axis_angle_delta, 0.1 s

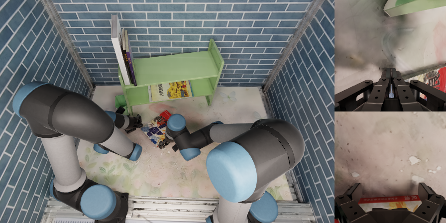R 335 42 22, 14 11 -98, -63 77 0, 85. L 436 218 24, 36 -39 -85, 58 -62 53, 1. Camera -113 29 1000, 55 3 -83, 2 -100 -2

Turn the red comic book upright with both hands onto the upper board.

right position: 0.7 0.2 -0.9; rotation: -0.03 0.62 -0.79 0.5; gripper: 8.5
left rotation: -0.05 0.98 -0.17 0.1; gripper: 0.0
